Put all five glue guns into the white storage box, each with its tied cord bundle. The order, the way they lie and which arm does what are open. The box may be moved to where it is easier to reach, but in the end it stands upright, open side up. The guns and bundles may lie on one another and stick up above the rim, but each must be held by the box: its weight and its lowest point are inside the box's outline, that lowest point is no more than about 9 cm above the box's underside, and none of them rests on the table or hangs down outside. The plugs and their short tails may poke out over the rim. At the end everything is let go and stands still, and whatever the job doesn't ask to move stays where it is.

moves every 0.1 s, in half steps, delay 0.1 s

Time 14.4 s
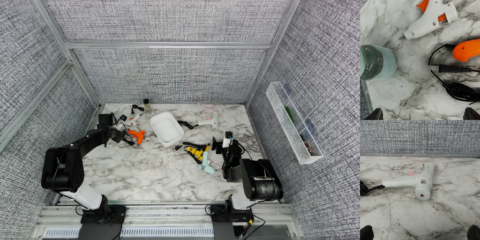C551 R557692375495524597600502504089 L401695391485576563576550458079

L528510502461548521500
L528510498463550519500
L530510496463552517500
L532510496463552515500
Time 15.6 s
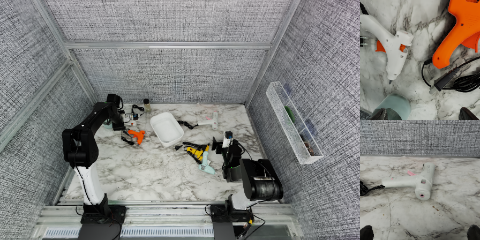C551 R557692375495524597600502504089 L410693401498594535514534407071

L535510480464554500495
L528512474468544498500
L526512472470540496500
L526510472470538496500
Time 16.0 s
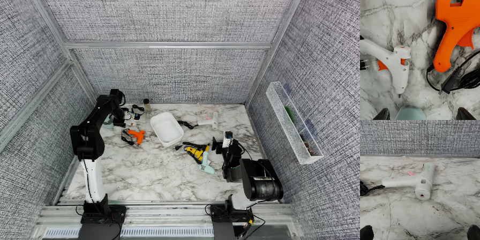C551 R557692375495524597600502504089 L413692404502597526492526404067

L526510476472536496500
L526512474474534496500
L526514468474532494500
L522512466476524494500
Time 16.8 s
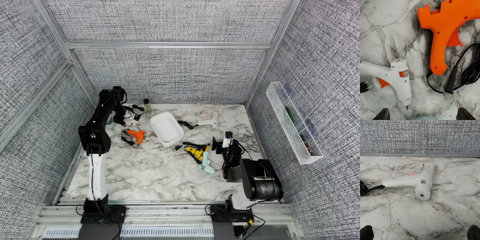C551 R557692375495524597600502504089 L416692404507599515471517406066

L514512475488504495500
L513510481490504497500
L509510485492502497500
L503508490494500498500
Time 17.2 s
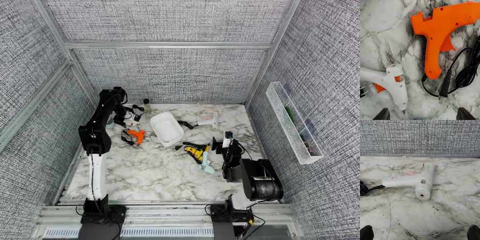C551 R557692375495524597600502504089 L417692402509599512470514406066

L500506496
hold
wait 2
R493500492492500501500 L499522492492500501500
R487500485484500501500 L499542484486500501500
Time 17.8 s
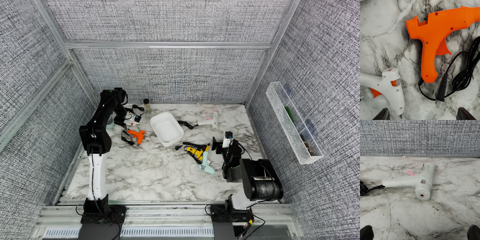C551 R557693375495524597600502504089 L418693401509599509469512406066

R480498475474502502492 L500568474480500501500
R474498470466504500492 L502584470476500502500
R480510471462506501495 L505572480482500501500
R479524461452508501494 L506566494492500503500
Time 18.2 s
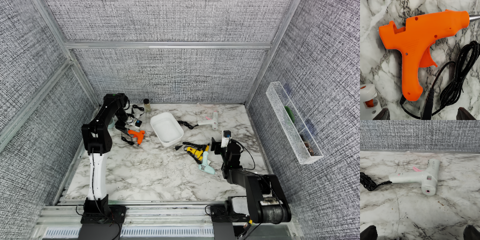C551 R553689372494531595600502506081 L418703395509600497469500405066

R479536451442510502494 L508564497
R472530442436510500491 L508558501
R474524438434512500494 L507546512510498501500
R477528433432514499492 L505538510506498502500
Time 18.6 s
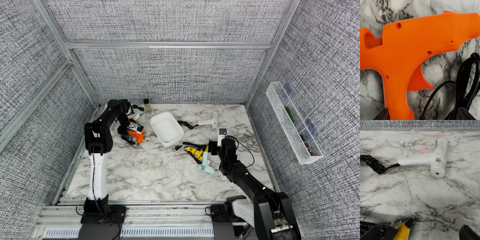C551 R547689367494551586600504504072 L418712393509599493469496405066

R479532427432516497494 L505536510
R481530423431516495491 L505536508
R481528423433516495494 L504530502
R483524423433516495491 L500512502
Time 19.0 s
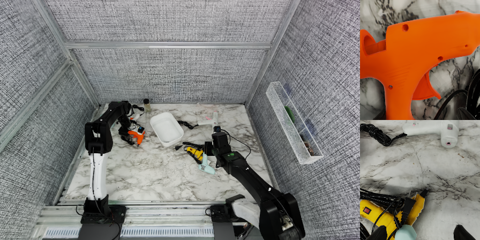C551 R540690359496574567600505501061 L419716394509599494468497405066

R483520421435516492494 L498498506
R481514423437516492492 L498498506504498502460
R481510423439516492495 L498498506504498502460
R487508431447516494494 L498498502502498502460
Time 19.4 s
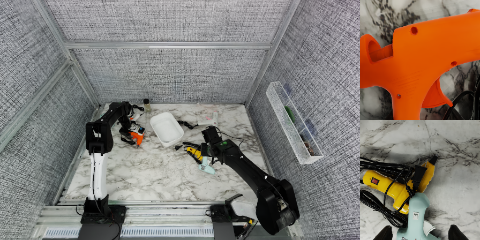C551 R534691350500590543600502495051 L419718394509599494469497405041

R492506438456514495500 L498496500500500502467
R501504450470510496500 L500474506502500500468
R502500464482506497500 L501452512504500500469
R502498476490504497500 L503422516508500499469
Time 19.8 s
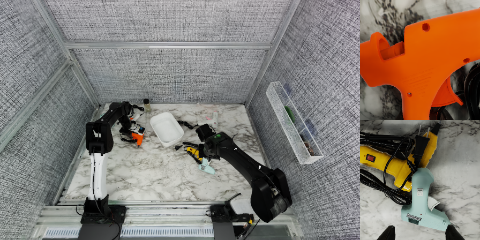C551 R532692344504597526599499490046 L419717394508600495470498405031

R501496484494502498500 L503404518510500499490
R501494488 L505398510508500499490
R501494490 L506394502510496499490
R499494492 L508394495514492499490
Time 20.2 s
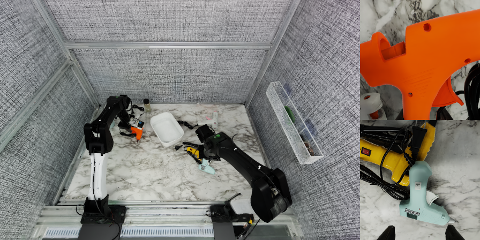C551 R533692342505597523599498489046 L420705399509600502470505405031

R500494496 L509400487514488497490
R500496498 L520396493516474497490
L528394498518460495490
L534410502516450493490
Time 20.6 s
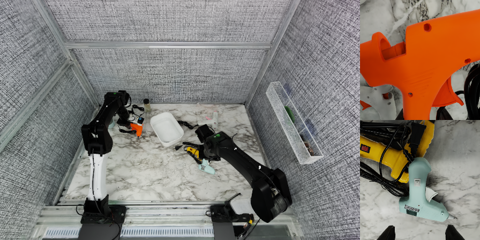C551 R533692341505597522599497489046 L422696399509599506477508403031

L536424504514446493490
L537430508513442491490
L535432510513440491490
L535432512513438491490
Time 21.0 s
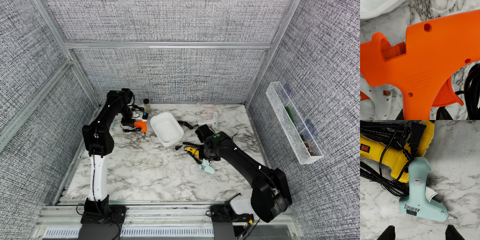C551 R533692341505597522599497489046 L428692398509599508500508400031

L535430516515438491490
L535432516515438489490
L535438514513438489490
L533440514513438489490
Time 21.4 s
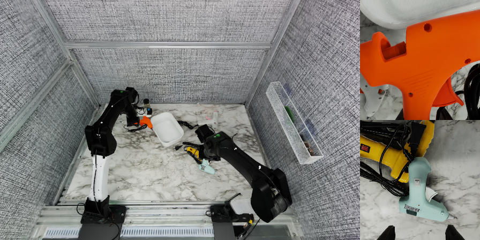C551 R533692341505597522599497489046 L434690399508599511528508404031

L533440516515438487490
L535444516515438487490
L535446518515438487490
L535444518515438487490
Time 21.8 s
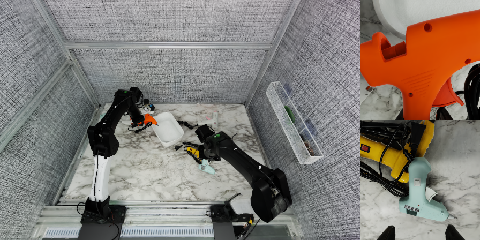C551 R533692341505597522599497489046 L439689399508599512554506416031

L535444520517438487490
L536442522517438485490
L536442526519438485490
L536442526519438485490
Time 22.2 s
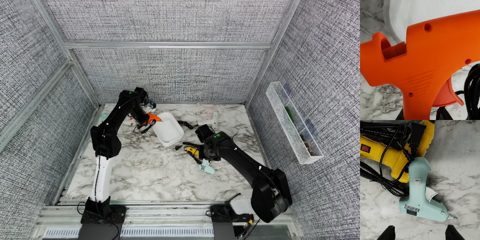C551 R533691341505597522599497489046 L445689399507599513575503434031

L538442527521438483490
L538446527521438483490
L538446529521438483490
L536448528519438483490
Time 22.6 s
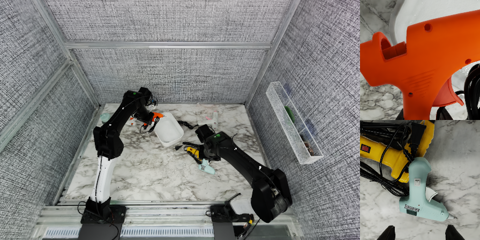C551 R533691341505597522599497489046 L450688400507598517590500457031

L534448528519438481490
L536450530521438481490
L536452532521438481490
L536454530519438481490
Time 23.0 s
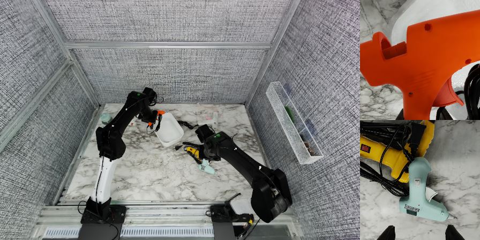C551 R533691341505597522599497489046 L456687400508598520599495484031

L538454529519440481490
L536456532519440479490
L534462534519444481490
L524472530517454485490
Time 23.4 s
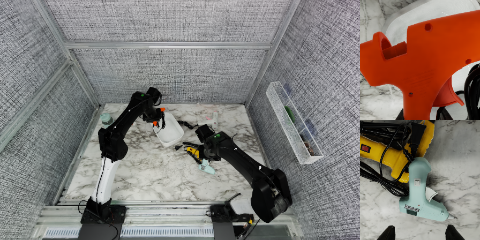C551 R533691341505597522599497489046 L461684400509597524599488510031

L520472531517460487490
L518474533515464487490
L518476531515466487490
L516478529515470489490
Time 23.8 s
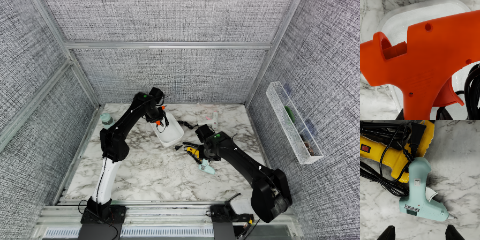C551 R533691341505597522599497489046 L465684401510596527594483528031

L516480527515472491490
L516480527513472491490
L510480525514480493490
L506480526514486495490
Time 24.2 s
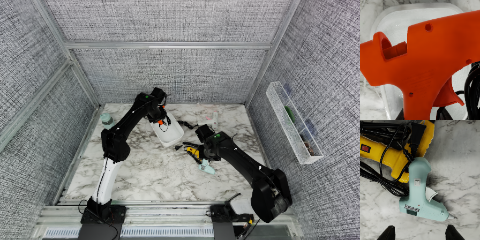C551 R533691341505597522599497489046 L467683401510595529589479539031

L502480526514492499490
L500482526514494499490
L500482524512496499490
L500482524512496499490
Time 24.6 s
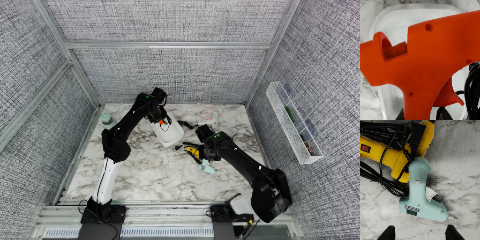C551 R533691341505597522599497489046 L467683402510595530588477542031

L501482522512496499490
L501486518510498499490
L501492512506498500490
L500494506
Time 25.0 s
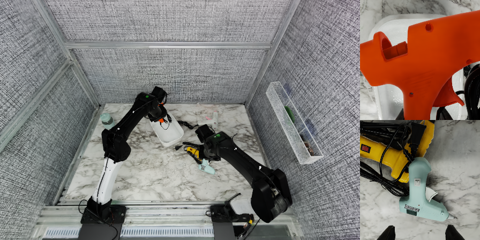C551 R533691341505597522599497489046 L467682404510594534587476543031

L500496502
hold
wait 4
R498522506 L500520498496502502490
R499542514 L500538498492502505490
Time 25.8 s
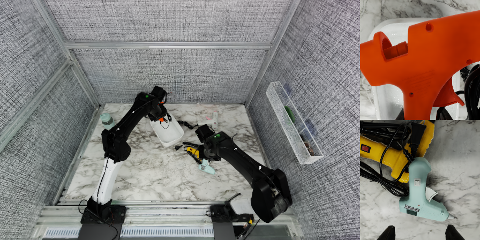C551 R533691341505597522599497489046 L467681405510593535587475543030

R499570518 L500564498488502507490
R501598518494500498500 L500588496483502509490
R503598516494498496500 L500588496483502509490
R501588518 L500590494483502509490
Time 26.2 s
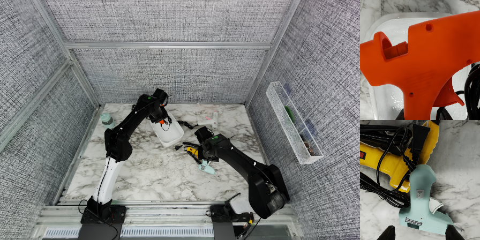C551 R532699344505597523599498488046 L468689405507595531588479544030

R501578518 L500588494484502507490
R503566514 L500570494486502507490
R505564510 L500572494486502507490
R505562510 L500576494486502507490
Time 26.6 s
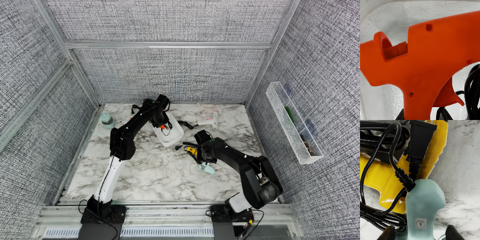C551 R532709347505597523599498488046 L468702405504597523588486545030

R504550504 L499564492488502505490
R506538496 L500552494490502505490
R505526492494498498500 L502528496494502502490
R505526490494498498500 L502514496
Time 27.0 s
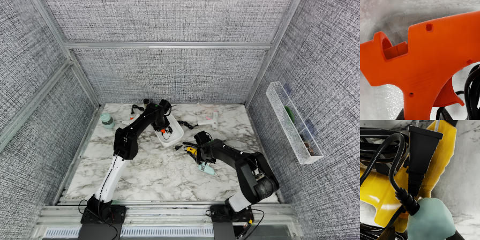C551 R532713349504597525599499489046 L467712405501598518589491546030

R505526488494498498500 L500504494
R507526487494498498500 L499498492
R507524487494500496460 L499498492
R509524485492500497460 L499498492
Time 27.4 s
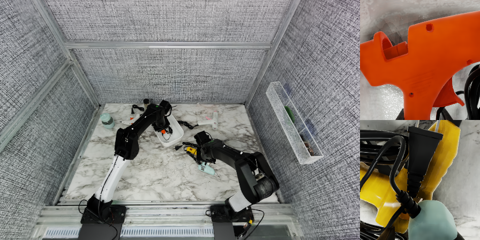C551 R531713349503597526599500489038 L468714405501598517589491546030

R513524481490500495472 L497498492
R515524481489502493472 L499498492
R515524481489502493471 L499498492
R515524481489502493490 L500498494498502500516
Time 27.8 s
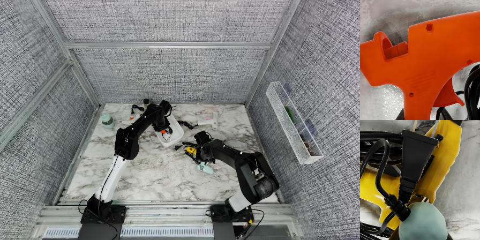C551 R531713350502596526599501490029 L467714405500599517589492546030

R515524481489502493490 L500498496498502500516
R515524481489502493490 L500498496500502500515
R515524481489502493490 L502498498
R515522481489500493490 L502498498
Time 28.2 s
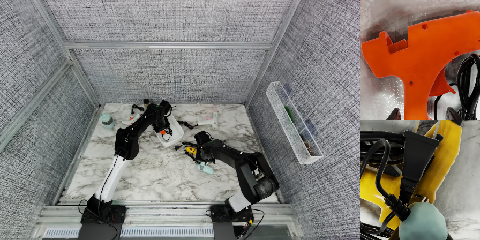C551 R531713350502597526599501490029 L467714404500599516589493545045

R515524481489502493490 L502490502
R515502481489502493490 L500490502
R513480481489502493490 L500490502
R509438481491502493490 L496468498504500498500
R501396486494500494490 L490446497506500496500
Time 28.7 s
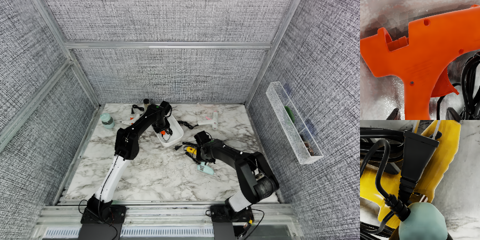C551 R532713348503597523599499490029 L467715404500599516589493545045

R487358489 L481406493510500493500
R479338487 L476376494514500493500
R474338472 L464362494516504493500
R477346459498504496490 L449362493514506493500
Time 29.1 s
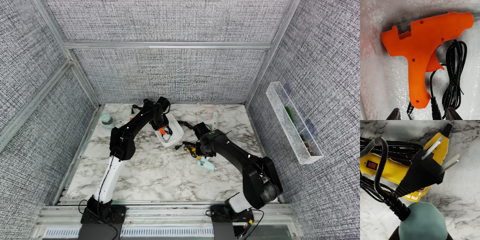C551 R528694349503597523600499491029 L467700402503598522589487543045

R483366461496506496490 L430414503508514497500
R488382467498506496490 L421464513506522500500
R490398475498506494490 L421502521504530500500
R480420499500502496490 L428522531504536500500
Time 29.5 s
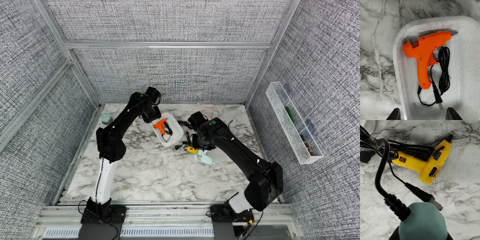C551 R523674347501597525600501492029 L457684402508596528591482536045

R472434524504498498490 L439516542512540497500
R467442540508496499490 L443508544516542497500
R461454553514492503490 L445504544518542495500
R458462563518488505490 L447500546520542495500
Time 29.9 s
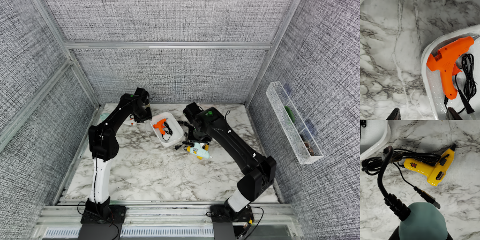C551 R517665352500597525600502493029 L445689406511596526596483521045

R457472571520486505490 L445500546520540495500
R468474556518488505490 L464498535516530497500
R464472565520488507490 L464500533516530497500
R461468569523488508490 L460508535516532497500
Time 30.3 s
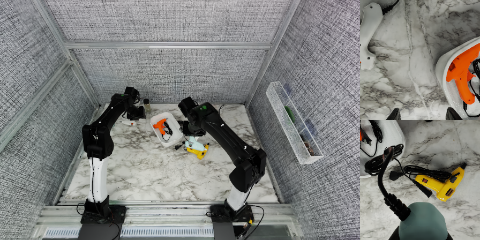C551 R511665361498596529600503499029 L436690411517594530598481505045

R450464588527486510490 L448514538516536497500
R463468569523490510490 L458512531512528497500
R463468569523490510490 L452520533512528497500
R459466573523488510490 L456528537514532497500
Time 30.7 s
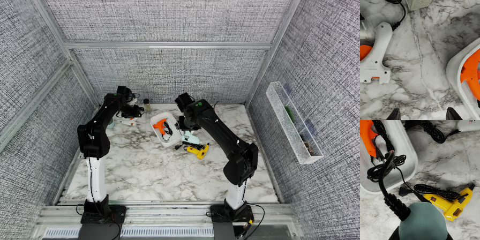C551 R506665370494593535600505505029 L428689415522592534598480490045

R448462590527486512490 L449534544516536497500
R457468569523490510490 L465536538512528497500
R458470567523490510490 L459538539510526497500
R457464571525488512490 L459536539512528497500
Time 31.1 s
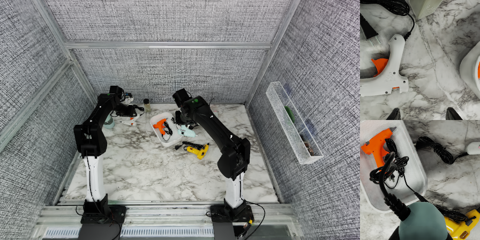C551 R501666380490591541599506510029 L421689418526589536595482476045

R446460590529486514490 L451536541514532497500
R459462571525490512490 L464538527508526497500
R460464567523490510490 L469540520504520496500
R462462559523490510490 L483538513502518496500
